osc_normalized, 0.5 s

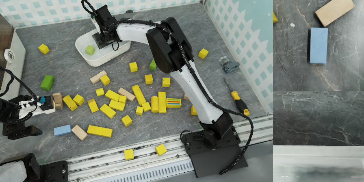R 553 17 29, 61 27 -75, 41 -91 0, 55. L 145 259 131, 3 -31 -95, -100 -7 -1, 65. Camera -117 -3 701, 47 -10 -88, -21 -98 0

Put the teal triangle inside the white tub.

[-0.002, -0.003, -0.010, 0.000, 0.002, 0.004, 0.58, 0.001, -0.003, -0.013, -0.001, 0.001, 0.007, -0.36]
